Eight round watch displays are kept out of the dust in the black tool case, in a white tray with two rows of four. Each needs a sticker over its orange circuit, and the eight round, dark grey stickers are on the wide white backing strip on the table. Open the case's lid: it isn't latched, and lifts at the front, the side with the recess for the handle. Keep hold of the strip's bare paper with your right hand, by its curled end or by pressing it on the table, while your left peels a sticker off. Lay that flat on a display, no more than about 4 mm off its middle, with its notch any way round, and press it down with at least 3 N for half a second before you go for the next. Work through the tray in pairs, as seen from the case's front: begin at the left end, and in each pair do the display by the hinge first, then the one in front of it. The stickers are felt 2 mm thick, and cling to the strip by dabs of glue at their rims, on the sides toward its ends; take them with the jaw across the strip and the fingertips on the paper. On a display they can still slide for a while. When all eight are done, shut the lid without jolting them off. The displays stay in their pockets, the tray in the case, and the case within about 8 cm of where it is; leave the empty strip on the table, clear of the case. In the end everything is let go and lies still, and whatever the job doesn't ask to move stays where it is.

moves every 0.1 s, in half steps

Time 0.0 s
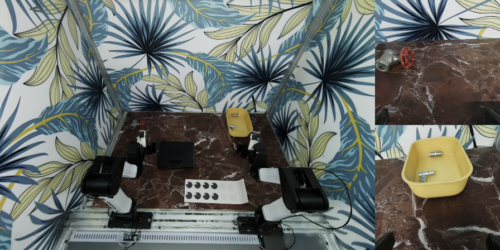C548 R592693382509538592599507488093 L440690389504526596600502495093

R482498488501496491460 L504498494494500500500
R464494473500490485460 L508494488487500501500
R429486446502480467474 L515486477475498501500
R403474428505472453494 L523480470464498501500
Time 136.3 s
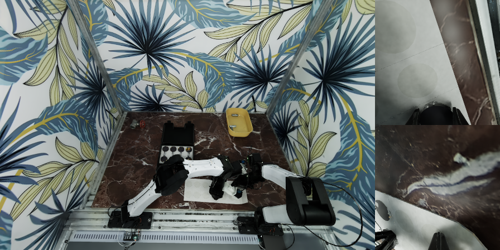C548 R565718330450586505586551494000 L540714314501597476460478411033

R511518483493500492500 L491406504496474506500
R511518483493500492500 L487358510500458506500
R511518483492500490500 L467360558507428508500
R511516483493500492500 L449376606515404505500
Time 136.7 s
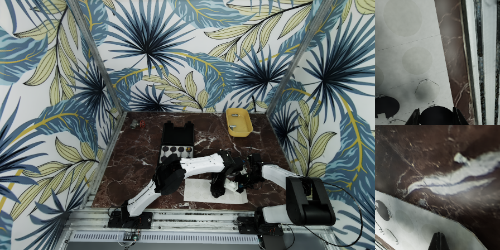C548 R565718330450586505586551494000 L538703316500597474479474406033

R511518483493500492500 L432408649521386505500
R513518484493502492500 L423440672524378508500
R511518483493500492500 L426464673527378509500
R511516483493500492500 L436472671531380507500
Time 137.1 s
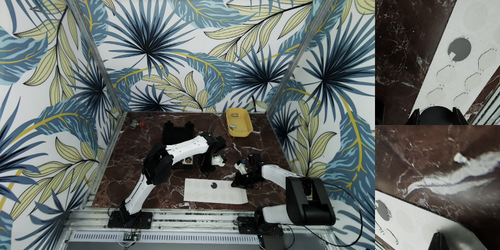C548 R565718330450586505586551494000 L524700340504598481538481410033

R511518483493500492500 L439470674534380506500
R511518483493500492500 L441462678536380505500
R511518483493500492500 L437462684536380505500
R511518483492500490500 L436466688537378507500
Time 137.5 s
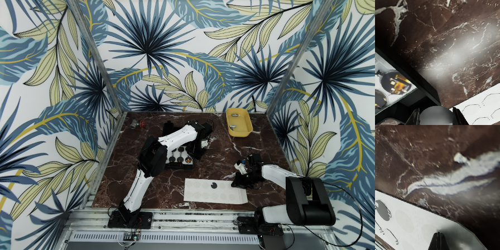C548 R565718330450586505586551494000 L513699364505600493583492444033

R511518483493500492500 L436490677533384508500
R511516483493500492500 L435510663530390512500
R513518484493502492500 L456524612525424509500
R511518483493500492500 L475528572522452506500
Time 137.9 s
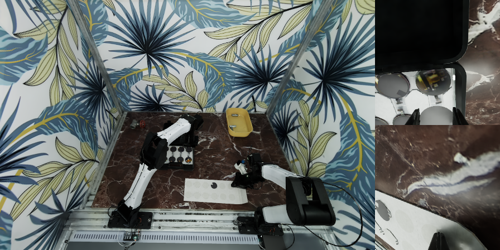C548 R565718330450586505586551494000 L504706384500600501599500488033

R511518483492500490500 L489506543520476503500
R511518483493500492500 L500490532520486501500
R511518483493500492500 L500476534519490499500
R513516484493502492500 L500472532517492500500
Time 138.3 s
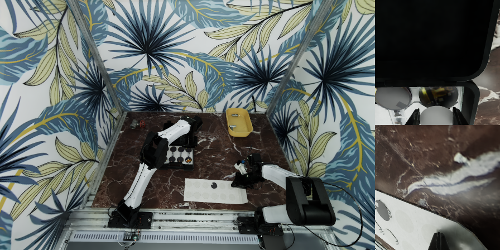C548 R565718330450586505586551494000 L503709385499600503600501494033

R511516483493500492500 L498472529518494502500
R511518483493500492500 L498472529516496502500
R511518483492500490500 L499472526515496500500
R511516483493500492500 L501474519513498499500
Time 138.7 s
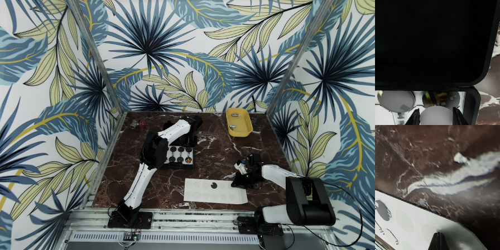C548 R565718330450586505586551494000 L503709387497600506600503496033

R511518483493500492500 L501476514510498498500
R513518484493502492500 L504478509507500497500
R511518483493500492500 L505478507
R511516483493500492500 L504480505
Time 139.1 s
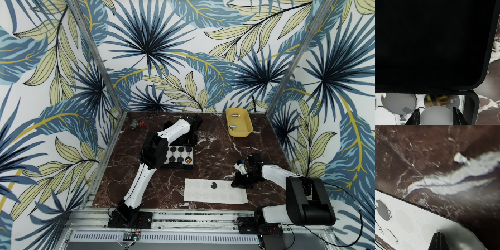C548 R565718330450586505586551494000 L503708388497600509600503497033

R511516483493500492500 L503482503
R511518483492500490500 L502490499
R511518483493500492500
R511518483493500492500 L501506497
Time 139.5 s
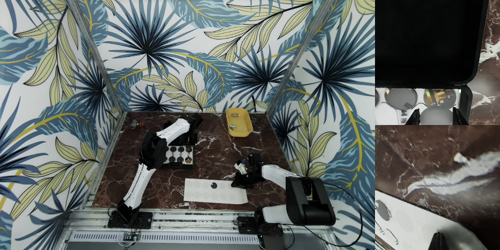C548 R565718330450586505586551494000 L503705389498599511600502497033

R513518484493502492500 L499506498
R511518483492500490500 L499506498
R511518483492500490500 L501506497
R511518483493500492500 L501506497
R513516484493502492500 L499506498
R513518484492502490500 L499506498
R511518483492500490500 L501506497
R511518483493500492500 L499506498
R513518484493502492500 L499506498
R513518484492502490500 L504516499
R511518483492500490500 L506524500
R511518483493500492500 L506530500
R513518484493502492500 L506532498
R513518484492502490500 L502538495494500502500
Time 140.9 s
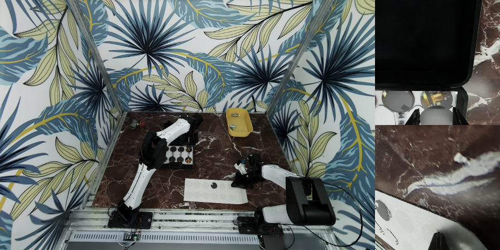C548 R565718330450586505586551494000 L504705390500599513600501497033

R511518483493500492500 L499544492493500503500
R511518483493500492500 L496550491493500505500
R512518482492500490500 L494552490491500506500
R511518483493500492500 L494548491493500505500
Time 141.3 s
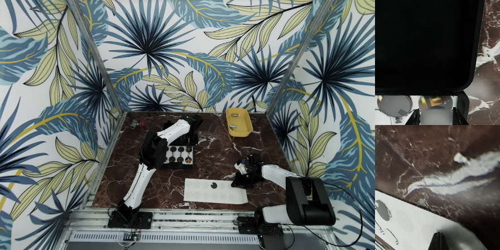C548 R565718330450586505586551494000 L504707389500599512600500497033

R511518483493500492500 L497542493493500505500
R512518482492500490500 L495536493493500505500
R511516483492500490500 L495532493493500505500
R511518483493500492500 L494530491493500505500
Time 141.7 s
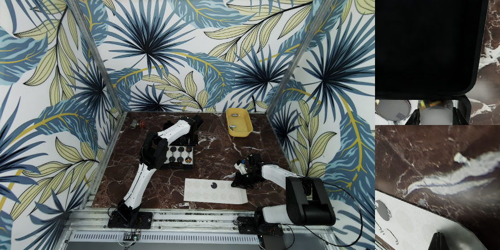C548 R565718330450586505586551494000 L504708389500599512600501497033

R513516484493502492500 L497530493493500505500
R513518484493502492500 L497526493495500504500
R511518483492500490500 L498518494
R511518483493500492500 L499506496
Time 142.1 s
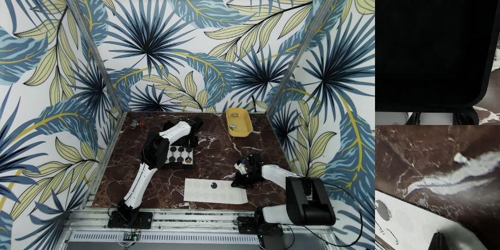C548 R565718330450586505586551494000 L504712389498599510600502496033

R511516483493500492500
R513518484492502490500
R511518483492500490500
R511518483493500492500
R513516484493502492500
R513518484492502490500 L498498501500500500514
R511518483492500490500 L498498501500500500506
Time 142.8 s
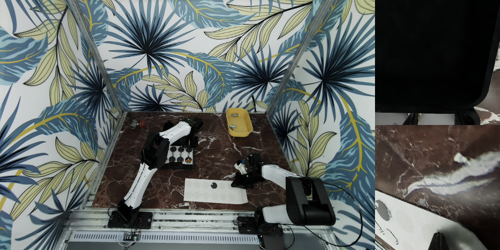C548 R565718330450586505586551494000 L504712389497599510600503496039

R511518483493500492500
R513518484493502492500 L504498499
R513518484492502490500 L504498499
R511518483492500490500
R511516483493500492500
R513518484493502492500 L503486501
R513518484492502490500 L503476501
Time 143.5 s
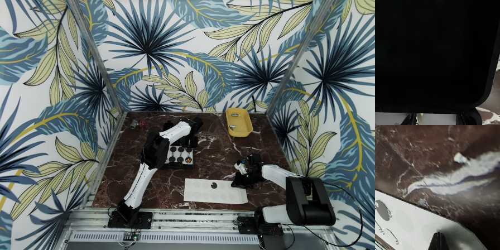C548 R565718330450586505586551494000 L504712389498599510600503496039

R511518483493500492500 L501470502499500503500
R511518483493500492500 L500466500497500508500
R511516483493500492500 L485474500494498513500
R511516483493500492500 L469494493492498518500
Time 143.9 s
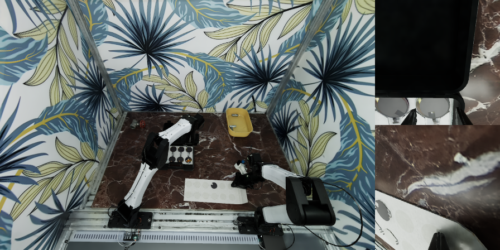C548 R565718330450586505586551494000 L505707390498600510600502496039

R511518483492500490500 L458512486489498521500
R511518483492500490500 L455518490492498523500
R511518483493500492500 L463520497494498517500
R513516484493502492500 L471520503497498514500
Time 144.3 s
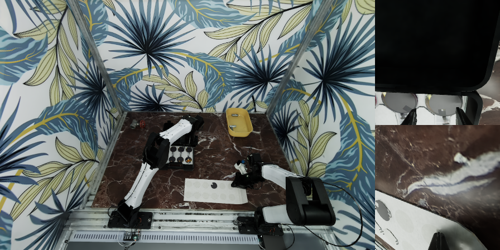C548 R565718330450586505586551494000 L503709387493600505600508496039

R513518484492502490500 L477520502500498511500
R511518483492500490500 L480522504500498511500
R511516483493500492500 L480526504499500509500
R513518484493502492500 L483524507501500508500
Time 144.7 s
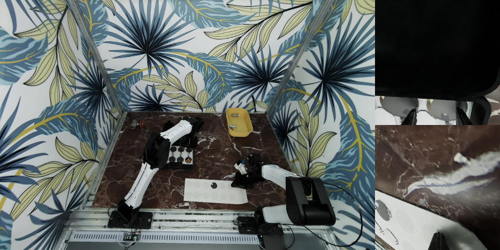C548 R565718330450586505586551494000 L502711387491600505600509496039

R513518484492502490500 L482534503501498508500
R511518483492500490500 L483540500503498507500
R511518483493500492500 L481538501501498508500
R513518484493502492500 L481536501499498509500
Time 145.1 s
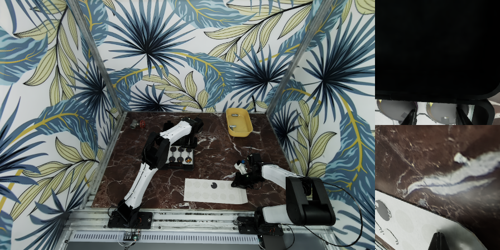C548 R565718330450586505586551494000 L502712387492600506600508496039

R513518484492502490500 L479536502497498510500
R511518483492500490500 L479536502497498510500
R511518483493500492500 L478536500497498510500
R513518484493502492500 L480536499498500511500
R513518484492502490500 L480536497496500512500
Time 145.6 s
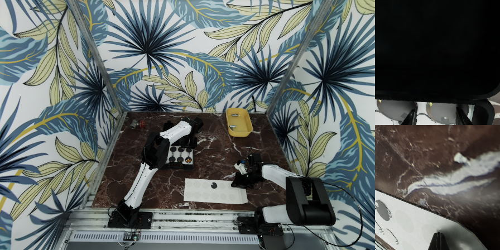C548 R565718330450586505586551494000 L502712387493600506600508496039

R511518483492500490500 L478536500496498512500
R511518483493500492500 L478516504496498512500
R513518484492502490500 L480496510497498510500
R513518484492502490500 L483486511497498510500
R511516483493500492500 L484478508499498509500
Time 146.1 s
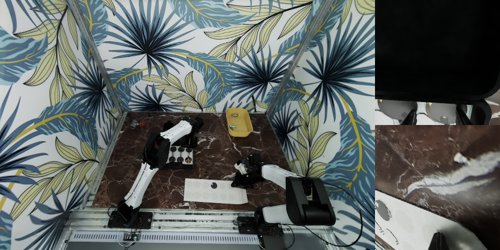C548 R565718330450586505586551494000 L502711387492600506600508496039

R513516484493502492500 L483482505499498509500
R512518482492502490500 L480490504499500509500
R511518483492500490500 L480496504499500509500
R511518483493500492500 L483496505501500508500
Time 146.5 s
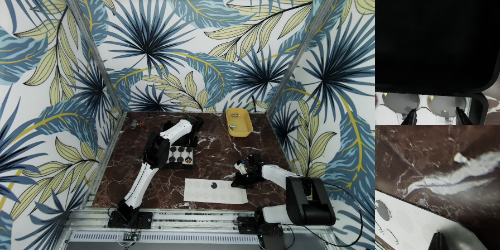C548 R565718330450586505586551494000 L502710387491600505600509496039

R513518484493502492500 L483496507501498508500
R513518484492502490500 L483496507501498508500
R511516483492500490500 L486498508500498506500
R511518483492500490500 L489502504
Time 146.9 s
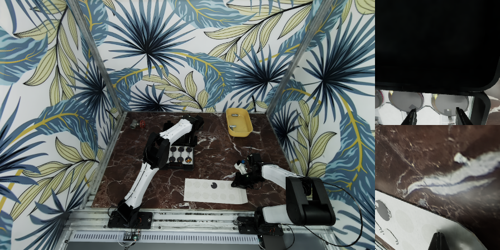C548 R565718330449586505586551494000 L501709388489599505599511496039

R513518484493502492500 L490504502
R513516484493502492500 L494502500
R513518484492502490500
R511518483492500490500
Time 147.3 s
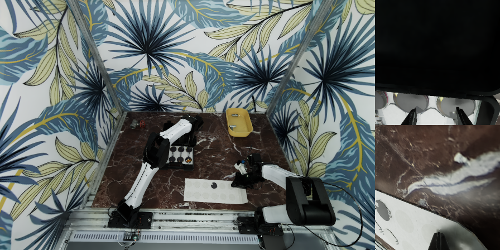C548 R565718330449586505586551494000 L500709388488599505599513496039

R511518483493500492500
R513518484493502492500
R513516484492502490500 L503478501501508497511
R511518483492500490500 L503456501502514495511
R511518483492500490500 L518426480504542488506
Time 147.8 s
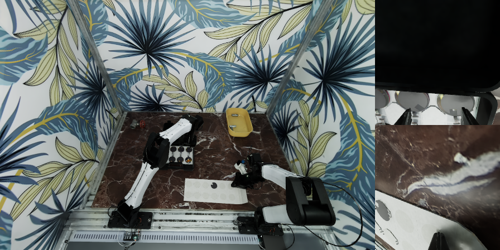C548 R565718330449586505586551494000 L500708388488599505599513492049

R513518484493502492500 L534402456508566482500
R513518484492502490500 L563410415511594472500
R513518484492502490500 L594426388515612462500
R511518483492500490500 L618456372516624457500
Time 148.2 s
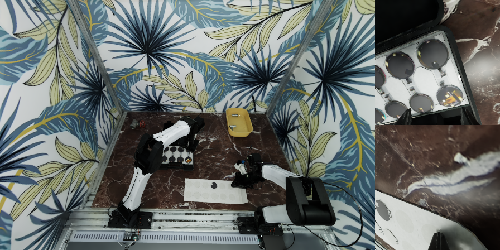C548 R565718330449586505586551494000 L504699373498600508588505453049

R513516484492502490500 L628476377517628455500
R513518484492502490500 L628484383518628452500
R513518484492502490500 L628480383519628450500
R513516484493502492500 L629472381517630446500
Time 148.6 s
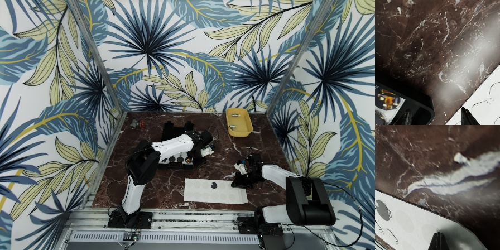C548 R565718330449586505586551494000 L519701351517598504544496410049

R513518484493502492500 L630466376517630446500
R512518482492502490500 L619486381514616449500
R511518483492500490500 L606506386510602455500
R511518483492500490500 L578530414508568465500
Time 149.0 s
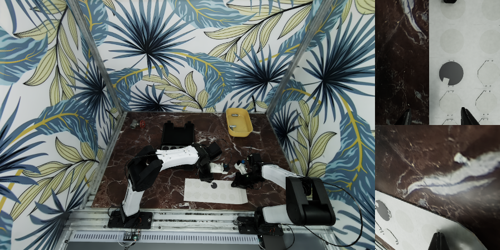C548 R565718330449586505586551494000 L533703333533594494490497401049

R513518484492502490500 L561548442504542471500
R513516484492502490500 L541550469502520478500
R513516484492502490500 L532542483500512483500
R513518484492502490500 L530522488500508483500
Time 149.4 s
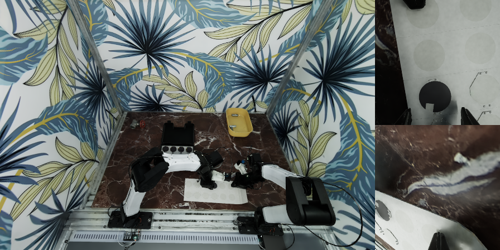C548 R565718330449586505586551494000 L535711329536593491480499402049

R513518484493502492500 L530512488500508483500
R513518484492502490500 L525512486499508486500
R512518482492502490500 L519516484497508488500
R511516483493500492500 L517514483496506491500
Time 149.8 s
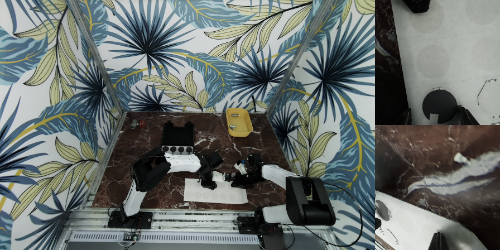C548 R565718330449586505586551494000 L537713330538592493479501402049

R513518484493502492500 L517512483496506491500
R513518484492502490500 L517506483496506491500
R511518483492500490500 L514506482496506491500
R511518483492500490500 L512506480494506491500
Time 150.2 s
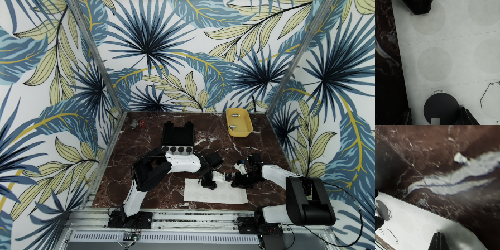C548 R565718330449586505586551494000 L538714330539592493479502402049

R512518482492502490500 L512506480494506491500
R513518484492502490500 L509506479495506493500
R513516484492502490500 L509506479495506493500
R513518484492502490500 L507506480494506496500
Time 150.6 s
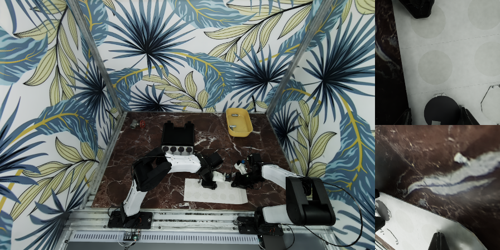C548 R565718330449586505586551494000 L538714330541591493479502402049

R513518484492502490500 L505506481494506496500
R513518484492502490500 L502506482495506498500
R513516484492502490500 L500506485
R513518484492502490500 L497506486
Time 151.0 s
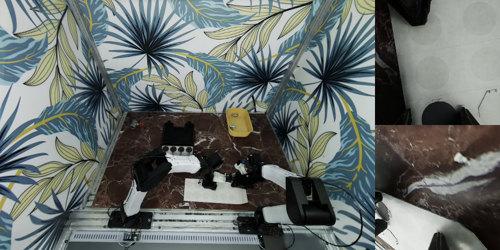C548 R565718330449586505586551494000 L539714329543590492477502403049

R513518484492502490500 L496506489
R513518484492502490500 L493506492
R513518484493502492500 L491506495
R513516484492502490500 L492506497
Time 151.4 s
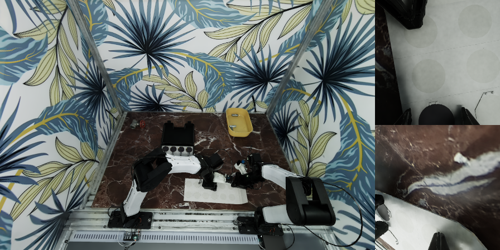C548 R565718330449586505586551494000 L540714328544589491476502403049

R512518482492500490500 L495504498
R511518483492500490500 L495504498
R513518484493502492500 L495504498
R513518484492502490500 L495504498
R513516484492502490500 L495504498
R511518483492500490500 L495504498
R513518484492502490500 L495504498
R513518484492502490500 L495504498
R513518484492502490500 L496504500
R513518484492502490500 L496504500
R513518484492502490500 L493496498
R513518484492502490500 L491488499
R513516484493502492500 L491492499
R513518484492502490500 L491496499
R512518482492500490500 L491500499
R511516483492500490500 L491504499
R513518484492502490500 L491504499
R513518484493502492500 L491504499
R513518484493502492500 L491504499
R511518483492500490500 L491504499
R511518483492500490500 L491504499
R511518483492500490500 L491504499
R513518484492502490500 L491504499
R513516484492502490500 L491504499
R513518484492502490500 L491504499
R513518484492502490500 L491504499
R513518484492502490500 L491504499
R513518484492502490500 L491504499
R513518484492502490500 L491504499
R513518484492502490500 L487500501
R513518484492502490500 L484496502
R513518484492502490500 L484500502
R513516484492502490500 L486504501
R513518484492502490500 L486504503
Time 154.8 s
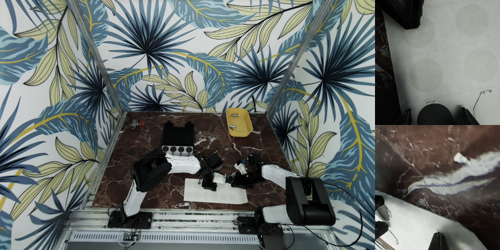C548 R565718330449586505586551494000 L540714328544589490475502403049

R513518484492502490500 L486504503
R513518484493502492500 L486504503
R513516484493502492500 L486504503
R512518482492500490500 L486504503
R511518483492500490500 L486504503
R511518483492500490500 L486504503
R513518484492502490500 L486504503
R513516484493502492500 L486504503
R513516484492502490500 L486504503
R512518482492500490500 L486504503
R511518483492500490500 L486504503
R513518484493502492500 L486504503
R513518484492502490500 L486504503500496504495
R513518484492502490500 L486504503500496504495
R511516483492500490500 L486504501500496504492
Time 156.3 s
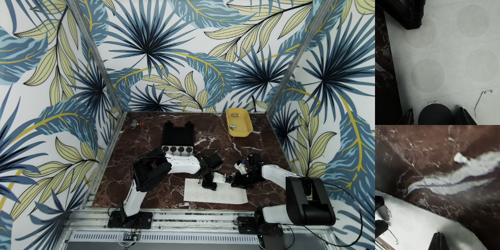C548 R565718330449586505586551494000 L540714328545589490475502403044

R512518482492502490500 L486504501500496504492
R513518484492502490500 L486504501500496504492
R513518484492502490500 L486504501500496506492
R513518484492502490500 L487504501500498506492
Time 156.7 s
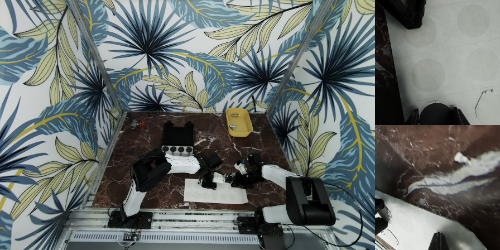C548 R565718330449586505586551494000 L540714328545589490475502403034

R513518484492502490500 L487504501500498506492
R513516484492502490500 L487504501500498506492
R513518484492502490500 L487504501500498506495
R513518484492502490500 L487504501500498506495
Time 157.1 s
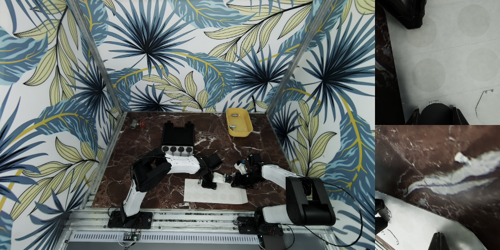C548 R565718330449586505586551494000 L540714328545589490476502403033

R513518484492502490500 L487504501500498506506
R513518484492502490500 L487504501500498506500
R513518484492502490500 L487504501500498506500
R513518484492502490500 L487504501500498506500
R513518484492502490500 L487504501500498506500
R513518484492502490500 L487504501500498506500
R513518484492502490500 L487504501500498506500
R513516484492502490500 L487504501500498506500
R513518484492502490500 L487504501
R513518484492502490500 L487504501500498506500
R513518484492502490500 L487504501
R513518484492500490500 L487504501500498506500
R513518484492500490500 L487504501
R513518484492500490500 L491504499496498506500
R513518484492500490500 L496504500494498507500
R513518484492500490500 L496502500487498510500
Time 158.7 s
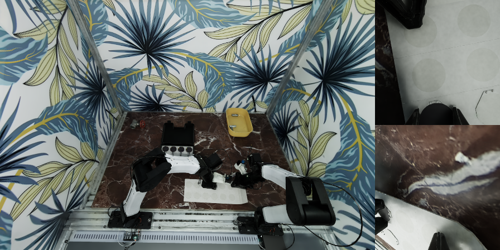C548 R565718330449586505586551494000 L539714328545589490476502403033

R513518484492500490500 L496500500480500510500
R513518484492500490500 L497500499472500511500
R513518484492500490500 L499498496467500509500
R513516484494500490500 L499498496465500509500
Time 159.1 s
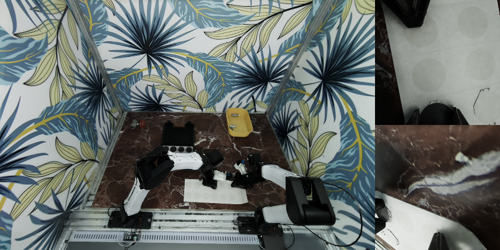C548 R565718330449586505586551494000 L540714328541589480477489403033

R513518484494500490500 L497498497465500509500
R513518484494500490500 L499476496475500508500
R513518484492500490500 L499456496486500503500
R513518484492502490500 L494408502496500501500
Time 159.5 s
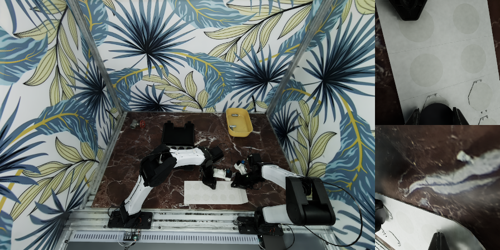C548 R564718330448586505585552494000 L537713327534588468479473406033

R516518485493502488500 L501360514504498494500
R516518485493500488500 L486356563518492485500
R516518485493502488500 L473362612532486472500
R516518487493502488500 L450400651541482469500
